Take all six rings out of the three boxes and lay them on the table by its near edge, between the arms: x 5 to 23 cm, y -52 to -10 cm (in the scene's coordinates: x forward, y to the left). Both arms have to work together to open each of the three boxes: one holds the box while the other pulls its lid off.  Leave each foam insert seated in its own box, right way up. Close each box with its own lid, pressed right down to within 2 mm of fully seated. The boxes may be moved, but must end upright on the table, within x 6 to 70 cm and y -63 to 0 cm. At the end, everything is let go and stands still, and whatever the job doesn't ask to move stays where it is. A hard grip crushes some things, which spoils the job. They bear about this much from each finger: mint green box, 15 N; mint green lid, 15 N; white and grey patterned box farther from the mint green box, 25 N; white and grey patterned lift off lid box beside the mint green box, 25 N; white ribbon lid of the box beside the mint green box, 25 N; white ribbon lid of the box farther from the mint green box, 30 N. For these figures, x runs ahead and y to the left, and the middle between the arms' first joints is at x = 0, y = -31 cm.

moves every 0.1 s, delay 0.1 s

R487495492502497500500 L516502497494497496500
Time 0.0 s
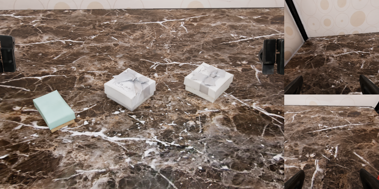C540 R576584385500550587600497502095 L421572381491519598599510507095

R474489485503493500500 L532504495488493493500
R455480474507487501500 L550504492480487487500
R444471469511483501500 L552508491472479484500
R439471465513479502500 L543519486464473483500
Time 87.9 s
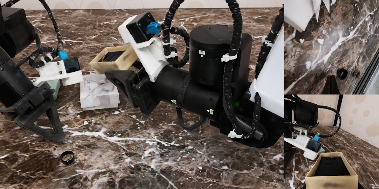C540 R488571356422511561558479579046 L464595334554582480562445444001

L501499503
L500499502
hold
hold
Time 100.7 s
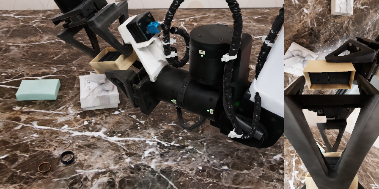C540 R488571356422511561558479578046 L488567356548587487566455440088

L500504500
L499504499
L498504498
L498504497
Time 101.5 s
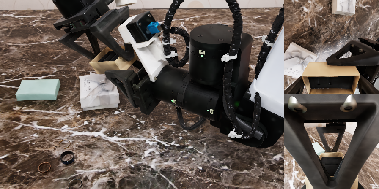C540 R488571356422511561558479578046 L488568356548587487566455440088

L500500500500500500495
L500499500500500500495
L500500500500500500494
L500499500500500500494
L500500500500500500494
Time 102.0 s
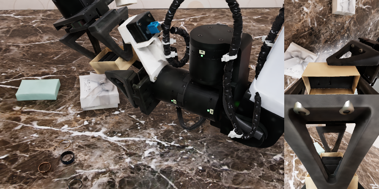C540 R488571356422511561558479578046 L488568356548587487566455440079

L500500500500500500494
hold
hold
hold
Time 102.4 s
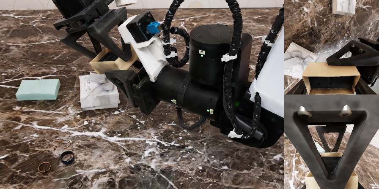C540 R488571356422511561558479578046 L488568356548587488566455440076

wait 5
R500500500500500500540
R500500500500500500540
R500500500500500500531
R500500500500500500510
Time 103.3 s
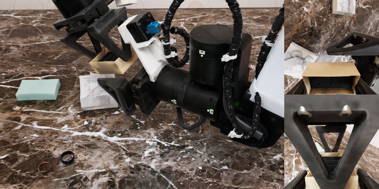C540 R488571356422511561558479578087 L488568356548587488566455440076

R500500500500500500505
hold
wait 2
R511493490 L492502511499494503500
R522485480 L485505522498487505500
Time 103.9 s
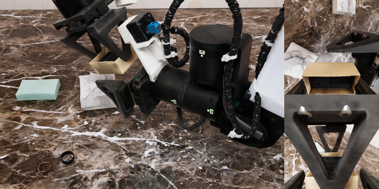C540 R488571356422511561558479578094 L487568356548587488567455441076

R529482476 L477509535496476510500
R527483479 L470509545495466513500
R531498493 L469508548495461516500
R539513504497501497500 L469509545494458517500
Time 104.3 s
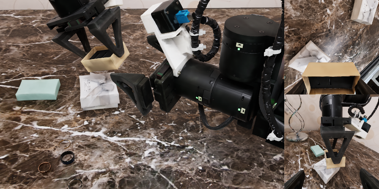C540 R496563350421507561559479578094 L482572365542590493582459459076

R545522516492505497500 L470511542493457518500
R546521521488507499500 L468513539493456518500
R533514516481512501500 L467516538492455519500
R524514511473517502500 L466518537492454519500
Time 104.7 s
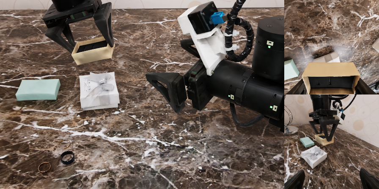C540 R513568358430514570568484572094 L473577379526597501597474503076

R518517507466522501500 L467526535493454519500
R519522510462527500500 L467533531493455520500
R522529512459530498500 L472535520493462517500
R526535509457532496500 L478534513495469514500
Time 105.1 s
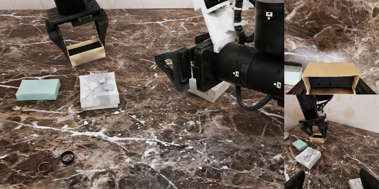C540 R516566361442531576581507558094 L467588390509600500590492544076

R528536507457532495500 L484524506497480510500
R528533503457533496500 L489516505500487507500
R528531501458533496500 L492508506502493505500
R530532500458533495500 L493504504502496504500
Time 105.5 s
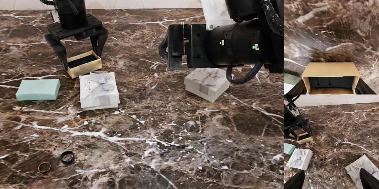C540 R519570366463558572593524528094 L465594391503600499582498557076

R532532498458533495500 L492504502500498504500
R533530497458533495500 L492504499499498504500
R531527494458533496500 L492504499499499503500
R529525492458532497500 L493504499499499503500
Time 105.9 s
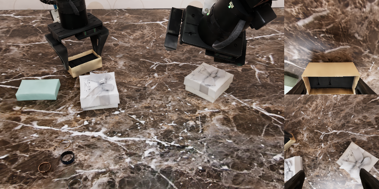C540 R524574370482580557596527493094 L465594391503600500581498558076

R528523489458531497500 L493504499499499503500
R528522487458531497500 L494503499
R529521487458530497500 L495503498
R530520487457530497500 L497501498
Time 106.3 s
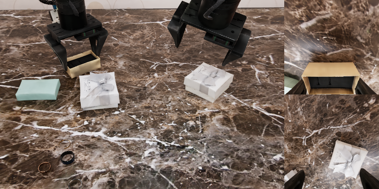C540 R530579376496596526586517452095 L464595392501600500581499558076

R523516482467521497500 L497501498
R516510476477513497500 L497501498
R510505472484506497500 L497501498
R505502478489502498500 L498501498
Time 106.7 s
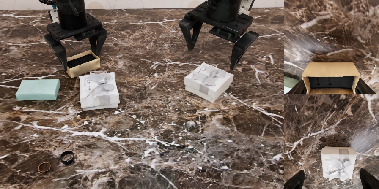C540 R536582376498600505576505435095 L463595392501600500581499558076

R504501484492501498500 L498501498
R503501487494501498500 L498501498
R503501490495501498500 L498501498
R502501493497500498500 L499501498
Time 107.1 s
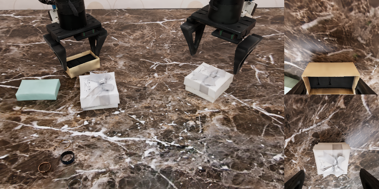C540 R536582373499600501575501434095 L463595392501600500581500559076

R501501496 L499501498
R500501498 L499501498
L499501498
L499501498
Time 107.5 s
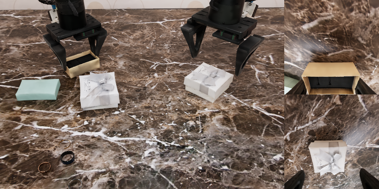C540 R537582372500600498575499434095 L463595392500600500581500559076

R500501502 L499501498
R500501502 L499501498
L499501498
L499501498
hold
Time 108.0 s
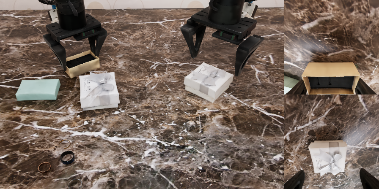C540 R536582372500600498575499434095 L463595392500600500581500559076

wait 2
L499499499499500500519
L500497499499500500519
L502484502501500499511
L507469507504501497500
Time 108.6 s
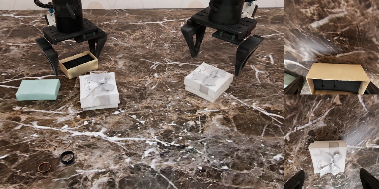C540 R537582372500600498575499434095 L460596388497600494580506559094

L502459509506501496500
L496452512507501495500
L482455501508504495500
L473455492509508495500
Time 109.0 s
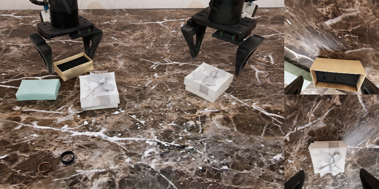C540 R537582372501600498575499434095 L457593387496599490580510560094

L473464478510522494500
L479475475511535493500
L490490477511543492500
L498500483512547491500
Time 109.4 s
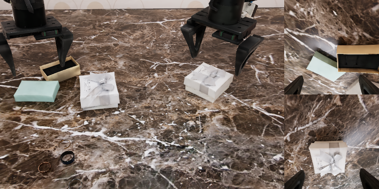C540 R537582372500600499575499434095 L443588370495599486590511541094

L506504500514540491500
L510505513515532492500
L513497526516521492500
L513490529516513493500
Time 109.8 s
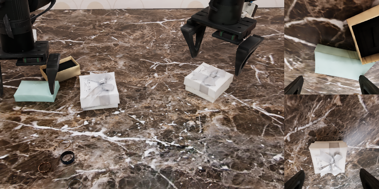C540 R537582372500600499575499434095 L441593363495599487599506512094

L514489526514508493500
L513489525513505494500
L513489524513504494500
L513489524513503494500
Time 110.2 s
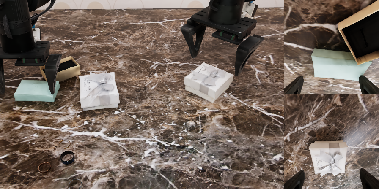C540 R537582372500600499575499434095 L442593364495599489600505507094

L512489521511503494500
L510490515508502495500
L507492509505501497500
L505495505502500498500
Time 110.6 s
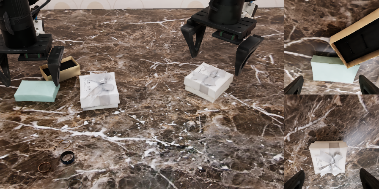C540 R537582372500600499575499434095 L443592369499600498600501506094

L502497503
L502497502
L501498501
hold
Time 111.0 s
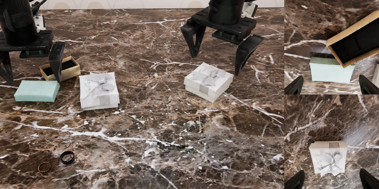C540 R537582372500600499575499434095 L444591370500600500600500506094

hold
L499500498
hold
hold
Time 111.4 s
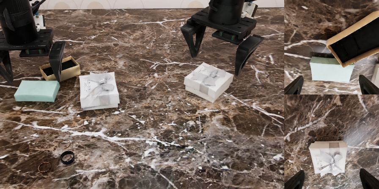C540 R537582372500600499575499434095 L444590370500600499600500506094

hold
hold
hold
L501509497500505500500
L502516495500511500500
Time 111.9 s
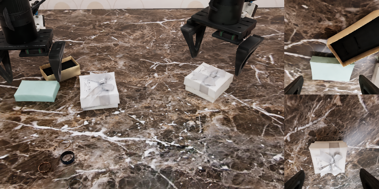C540 R537582372500600499575499434095 L444590370500600499600500505094

L501521495500510500500
L501523494499507501500
L501518498500504500500
L501514498
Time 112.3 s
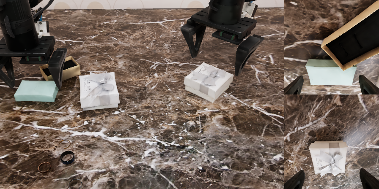C540 R537582372500600499575499434095 L444594369500600500600500499094

L500512497
L499512496
L499511495
L499511495497501501500
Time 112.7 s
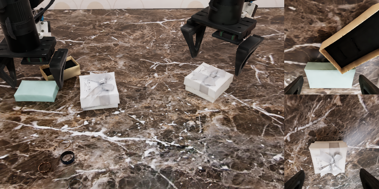C540 R537582372500600499575499434095 L445594370501600501600499497094

L499510495
L499507497
L500503498
hold
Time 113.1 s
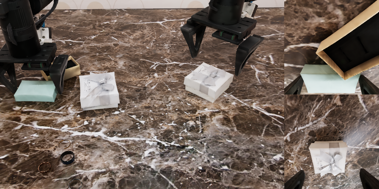C540 R537582372500600499575499434095 L444597368500600498600500497094

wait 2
L499499500501498500500
L497499501501496500500
L497499501501496500500
L497498501501497500500
L498498501
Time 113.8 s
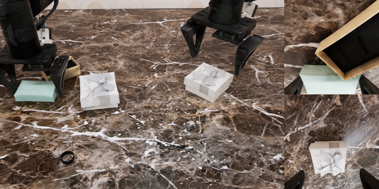C540 R537582372500600499575499434095 L444597368500600499600500498094

L498498501
L498498501
L498498501
L498498501
L499498500
L499498500
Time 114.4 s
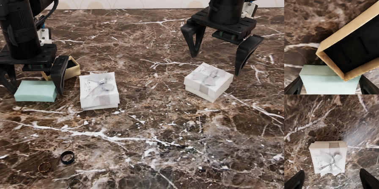C540 R537582372500600499575499434095 L444597368500600499600500498094

L500498501
L500497501
L500497501
L500497501
L500497501
L500498502
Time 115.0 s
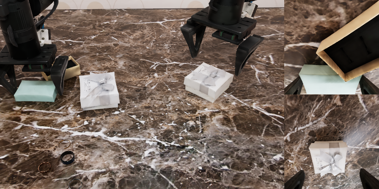C540 R537582372500600499575499434095 L444597368500600499600500499094

L500498501
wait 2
L500499501500500500495
L500499501500500500495
L500500501500500500494
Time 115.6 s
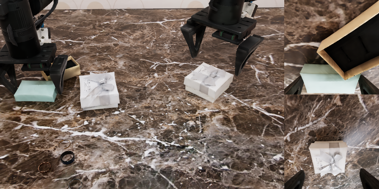C540 R537582372500600499575499434095 L444597368500600499600500499089

L500500501500500500494
L500500501500500500494
L500500501500500500494
L500500501500500500495
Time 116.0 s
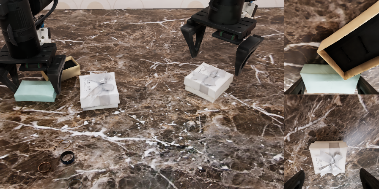C540 R537582372500600499575499434095 L444597368500600499600500499081

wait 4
L500500500
hold
hold
hold
L499500499
hold
hold
L500486500500498501500
L500471501501495502500
L505454509504488504500
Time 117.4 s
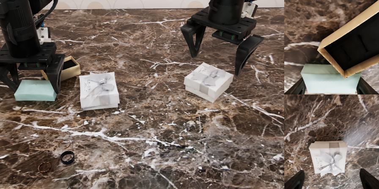C540 R537582372500600499575499434095 L444596368500600499600500500080

L510444514507482506500
L522451521508477509500
L531464523507474510500
L543487525506469512500
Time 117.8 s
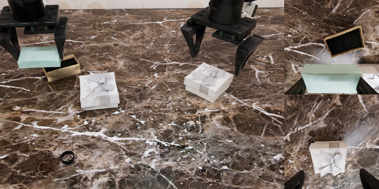C540 R537582372500600499575499434095 L450578377495599510599503516080

L549508525504464514500
L547523519503465514500
L541526512503468512500
L521523505503475510500
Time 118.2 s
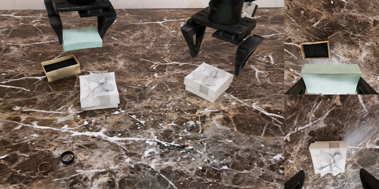C540 R537582372500600499575499434095 L469577387483598514590510542080

L507521502502480509500
L488520501501487507500
L476520503500491506500
L474520502499495505500
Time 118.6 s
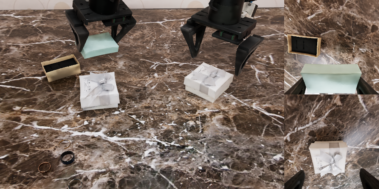C540 R537582372500600499575499434095 L474582389476596513582513556080

L475517504500497504500
L485509504502499502500
L493503503
L498498502
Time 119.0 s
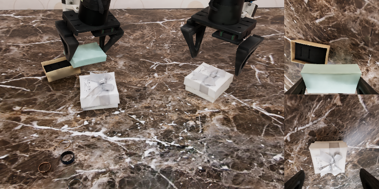C540 R537582372500600499575499434095 L467588389472596510578517560080

L498495502
L497495501
L497496500
L498498500
